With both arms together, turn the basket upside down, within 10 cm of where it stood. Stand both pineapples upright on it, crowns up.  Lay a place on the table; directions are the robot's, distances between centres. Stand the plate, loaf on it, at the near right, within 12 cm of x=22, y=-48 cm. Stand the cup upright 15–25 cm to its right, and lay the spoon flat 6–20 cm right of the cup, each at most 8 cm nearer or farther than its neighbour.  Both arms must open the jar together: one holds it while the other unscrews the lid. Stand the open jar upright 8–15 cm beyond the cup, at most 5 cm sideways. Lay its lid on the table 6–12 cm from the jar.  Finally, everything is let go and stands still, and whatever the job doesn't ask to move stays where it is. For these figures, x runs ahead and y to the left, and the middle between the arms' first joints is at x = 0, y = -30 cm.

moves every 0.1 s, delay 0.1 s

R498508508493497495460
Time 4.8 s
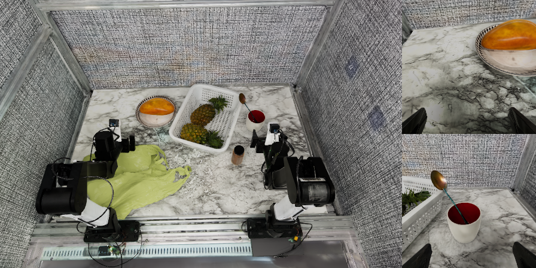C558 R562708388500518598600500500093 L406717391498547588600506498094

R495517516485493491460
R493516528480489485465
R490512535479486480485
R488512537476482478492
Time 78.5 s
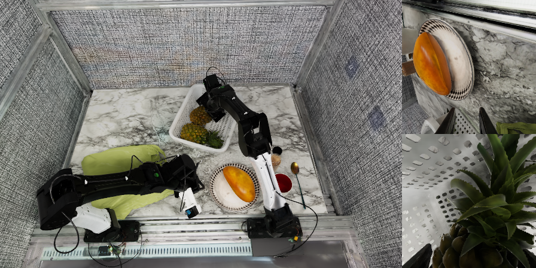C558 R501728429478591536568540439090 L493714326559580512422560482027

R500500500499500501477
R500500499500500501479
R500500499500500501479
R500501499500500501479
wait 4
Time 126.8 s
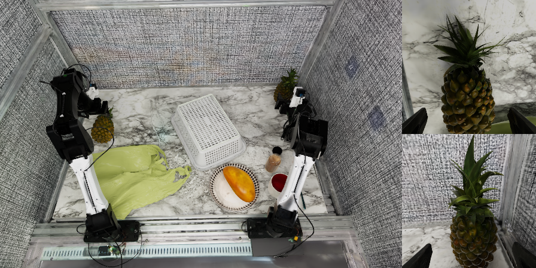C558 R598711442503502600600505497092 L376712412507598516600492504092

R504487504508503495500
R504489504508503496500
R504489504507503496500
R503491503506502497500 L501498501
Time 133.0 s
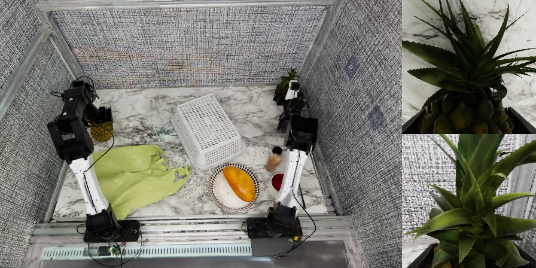C558 R600715459505494600600500495083 L375729413503599517598493521088

L500503501
L500503501
L500504500
L501505499
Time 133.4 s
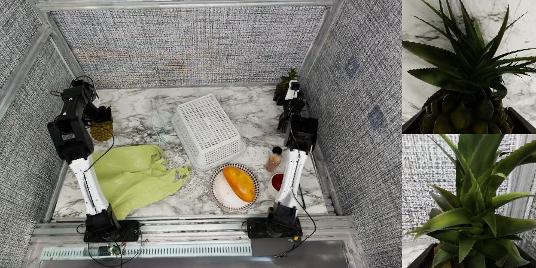C558 R600715459505494600600500495083 L375728413503598517598494521088

L501505499
L501506499
L501505499
L501505499
L501504499
L500503499
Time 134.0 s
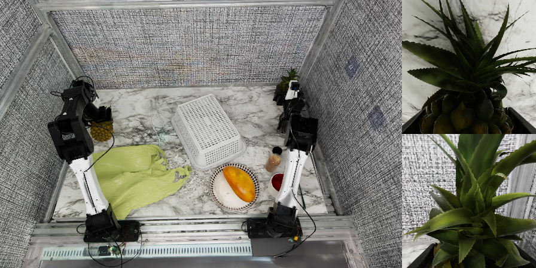C558 R600715459505494600600500495083 L375729413503599517598493521088

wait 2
R500492500 L501493497499500499490
R500485500 L502484494497500499490
R499471499 L502470497499500499490
R498457498 L502459501502500500490
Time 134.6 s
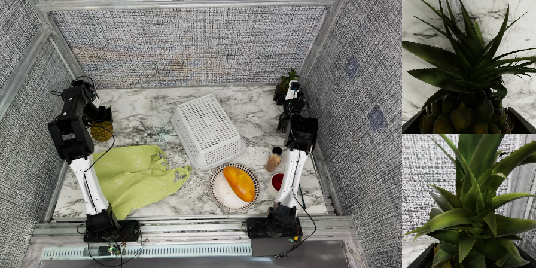C558 R600715459505494600600500495083 L375727412503599515598493521088

R487446490 L511453507509501499490
R477434482504501499490 L521450510515502499490
R464429473507502498490 L537440512523504498490
R456429468509502498490 L547425518533505497490
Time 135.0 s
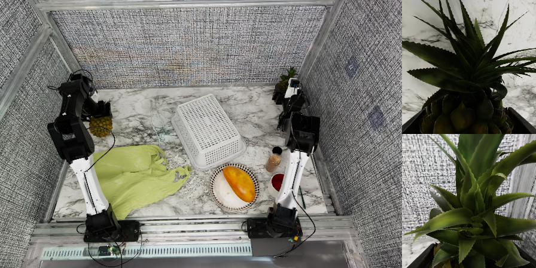C558 R596710456506501600600502494083 L378720414504598519598492520088

R450434462509502498490 L556413524542506497490
R448436458509503498490 L559410529547506496490
R448438455510504498490 L562415529549507495490
R448438454511505498490 L563419529549507494490
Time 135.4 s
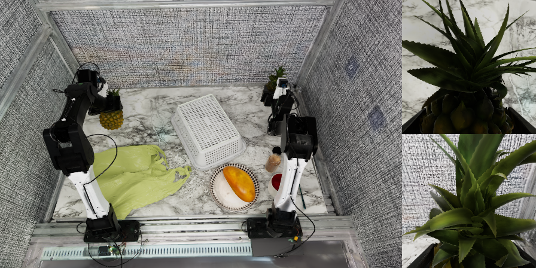C558 R577700444504504600600502496083 L396702415508588547599486510088

R449440453511505498490 L565422527549507492490
R450444453510506499490 L567419526550508491490
R451447452509506500490 L571419523551510490490
R452452452508507500490 L573417519551512489490
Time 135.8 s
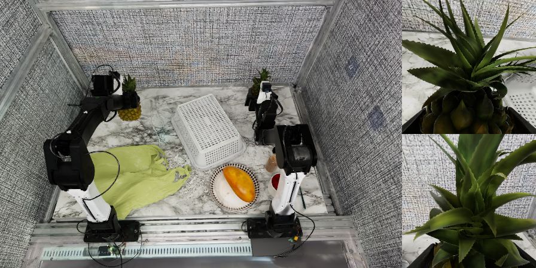C558 R555690429504501600600500496083 L419691419518566573598480494088

R453459450507507501490 L575421515551515489490
R454464450506508501490 L576423511550516488490
R456470450505507501490 L577430506549519487490
R457473451505507502490 L579438503547522487490
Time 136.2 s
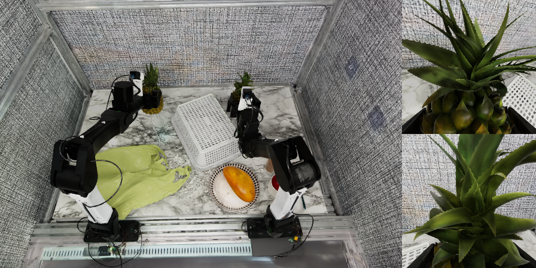C558 R533681414503498600600499497083 L444682422536536586593478471088

R462480454504507502490 L577455501543524488490
R466485458504507503490 L575468497540524490490
R475490465503507502490 L568472494537523492490
R481490469503506503490 L563468492536521492490
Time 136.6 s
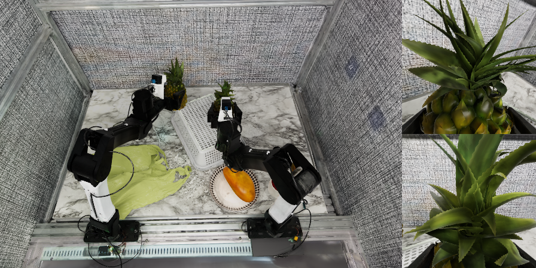C558 R514679399502497600600498498083 L470683424558509581581481444088

R488489477504505503490 L553458493534518492490
R491490481504504503490 L545451494533515492490
R498490489504503503490 L533453494529511492490
R502491494503502503490 L524460495524509494490
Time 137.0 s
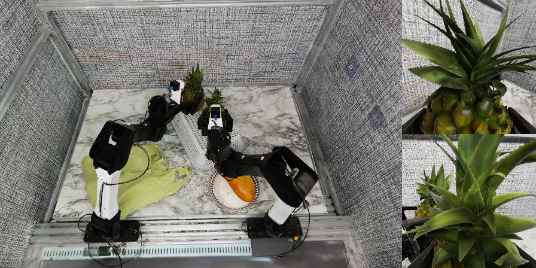C558 R507679392503496600600498497083 L488685424572493569568489428088

R505492498503502503490 L512466495519505495490
R505493499503502503490 L504469495515503496490
R504493499503501502490 L500469495514501496490
R504493499503501502490 L499468496513501496490
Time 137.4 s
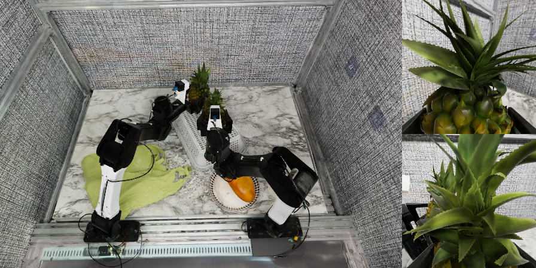C558 R507678391504496600600498496083 L493684424575487564564493424088

R503494499502501502490 L499470496512501496490
R503495499 L499471496512501497490
R502496500 L499474496511500497490
R501496500 L498481497508500498490
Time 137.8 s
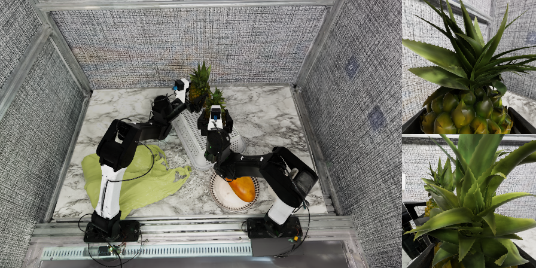C558 R507677391505494600600500495083 L493680423576482563563496423088

R501497500 L498487498505500498490
R500497500 L499492499
R500497500 L499495500
R500497499 L499498501
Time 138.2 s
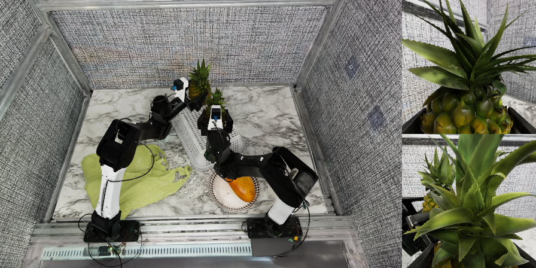C558 R507677391505494600600500495083 L493676423576477561563500422088

R500497500
R500497500
R500497500
R500497500
R500498500
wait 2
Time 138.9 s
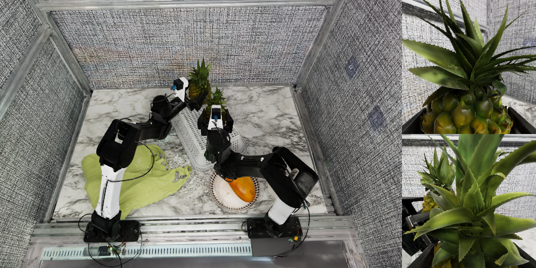C558 R507677391505494600600500495083 L493676423576477561563500422088

hold
R500506500500500501490 L501508499498500501490
R501513499501500502490 L503515499
R501520499 L503521499
R501528500 L503527499497500501490
R499532501498500499490 L503531499497500502490
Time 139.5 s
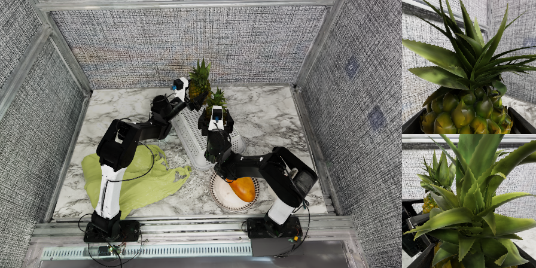C558 R508678391506492600600502495083 L493676423576477561563500422088

R499529501 L503534499497501502490
R500522500 L503531498497500502490
R500521500499500500490 L502529497497500501490
R501518499 L502524497
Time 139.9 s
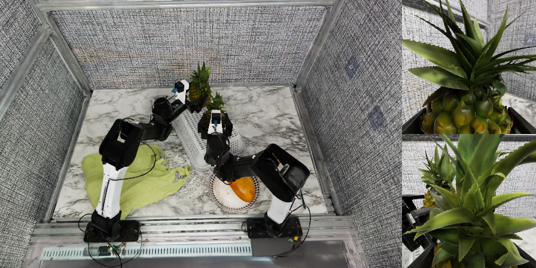C558 R507683391505493600600501495083 L493681423576478562563500422088

R500516499 L502521497
R501514499 L502519497
R500513500 L502519497
R501514500 L502519497
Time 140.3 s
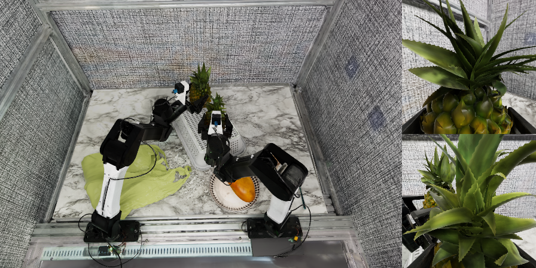C558 R507684391506493600600501495083 L493682423576478562563500422088

R500514500 L502519497
R500513500 L502518497
R500507500 L501512499
L500503500
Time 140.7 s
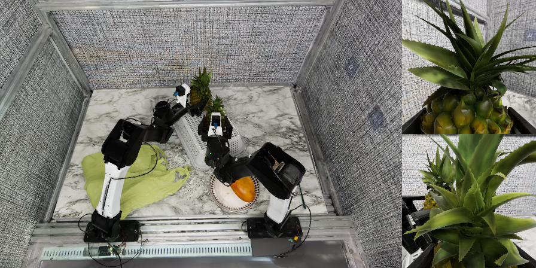C558 R507688391505495600600500495083 L494687422576481562562498422088

L498497501
L498496500
L499497500
L499498500
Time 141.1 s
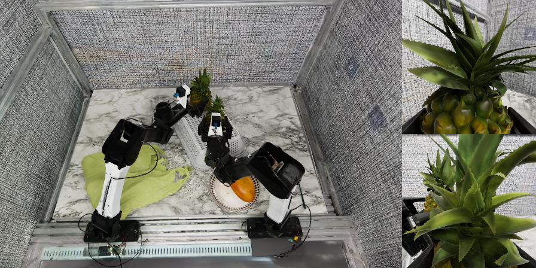C558 R507687391505494600600501495083 L494687422576480562563498422088

L499498500
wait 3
L499498500
L500498500
L500498500
L500498500
L500498500
L500498500
L500498500
L499498500
R500500500500500500514 L500498500501500500514
R500500500500500500511 L500498500501500500506
R500500500500500500509 L500498500500500500505
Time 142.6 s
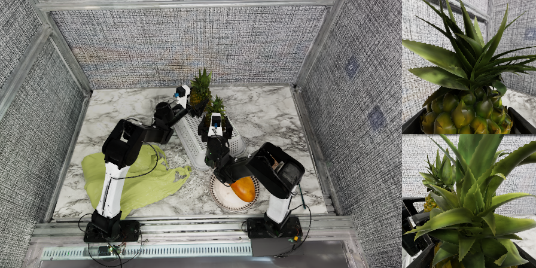C558 R508687391505494600600501495088 L494687422576480562563498422090

hold
hold
hold
hold
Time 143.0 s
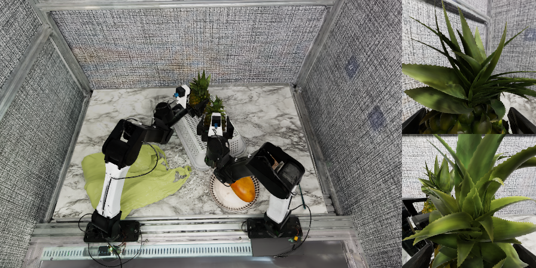C558 R508687391505494600600501495092 L494687422576479562563499422092

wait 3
R501499493499501499500 L495497496500501501500
R502497486 L490493491
R502493475498502499500 L482489483
R502486466 L477488478
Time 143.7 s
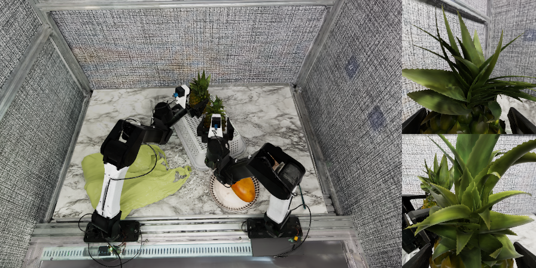C558 R508688389506495600600500494092 L493685421576480562563498422092

R501480458499502499500 L468485474
R502480453499503498500 L462483472501501500500
R501478459498503497500 L466479474
R502477466498503495500 L471475479501502500500
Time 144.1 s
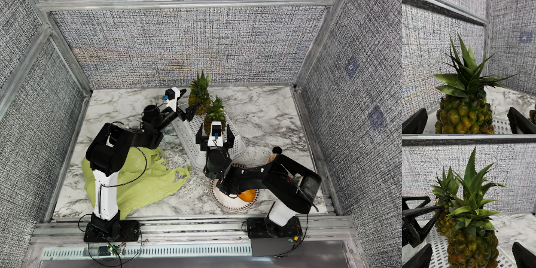C558 R506680375504494600600503496092 L483680412576482563564498423092

R504477479498502496500 L483475485501502499500
R503477486499502497500 L489481490
R501485494499501497500 L496496495497501500500
R498490498499501497500 L498509499495501501500
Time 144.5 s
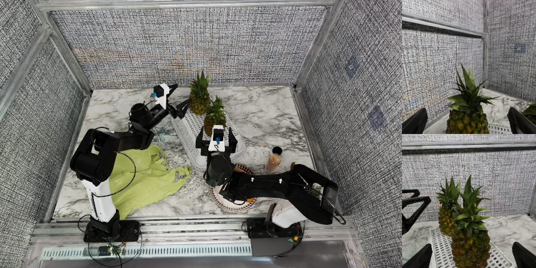C558 R507673367505494600600504495092 L477668407575476561563501423092

R498495500499500497500 L498516502495501502500
R498494500 L499517502495501502500
R498493499 L499514502496501501500
R498492499 L499513502496501501500
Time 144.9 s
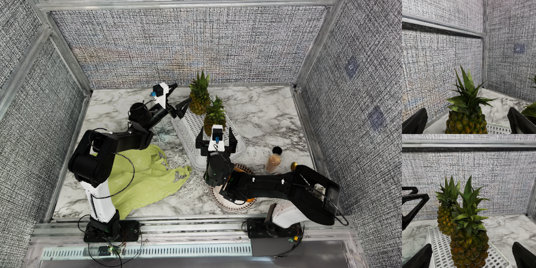C558 R507673367505495600600501495092 L477667407576477561563501422092

R498492499 L499512502497500501500
R499495499 L499510502
R500498500 L500509502
L500507502
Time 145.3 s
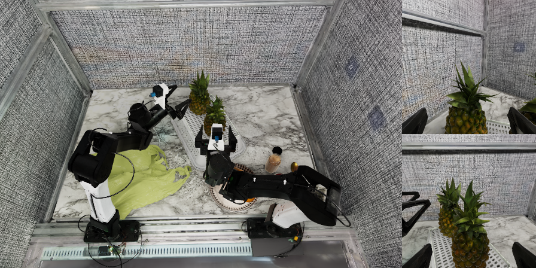C558 R506671367505495600600501495092 L477669407576479561563499422092

L500506502
L500505502
L500504501
hold
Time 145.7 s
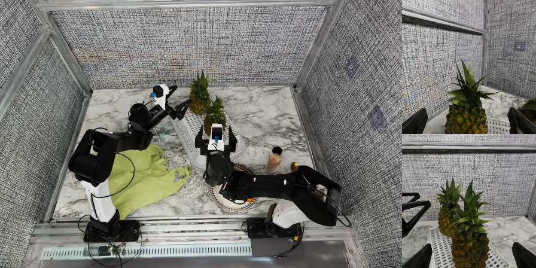C558 R506671367505495600600501495092 L477670407576480562563499422092

hold
hold
hold
hold
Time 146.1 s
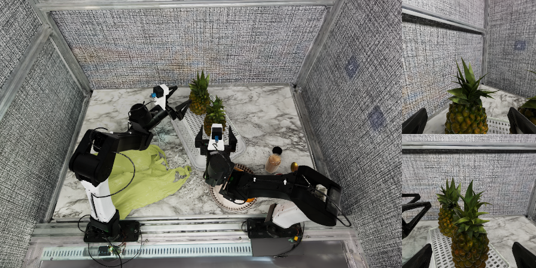C558 R506671367505495600600501495092 L477671407576480562563499422092

hold
hold
hold
hold
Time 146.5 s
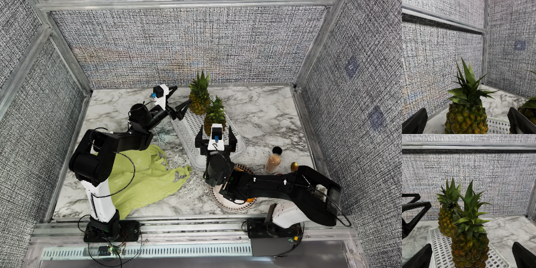C558 R506671367505495600600501495092 L477671407576480562563499422092

hold
hold
hold
hold
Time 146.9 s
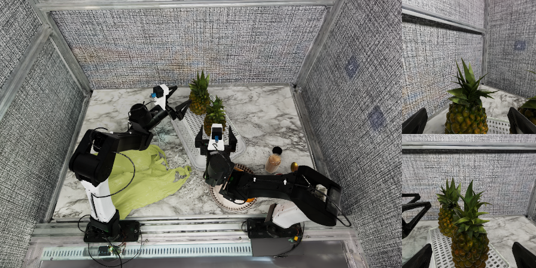C558 R506671367505495600600501495092 L477671407576480562563499422092

hold
hold
hold
hold
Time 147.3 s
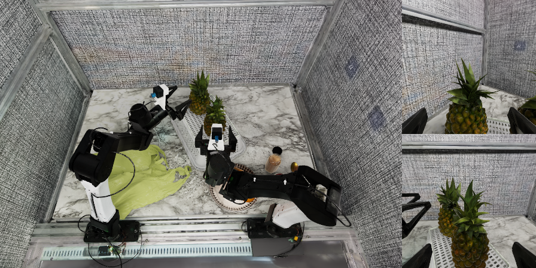C558 R506671367505495600600501495092 L477671407576480562563499422092

done
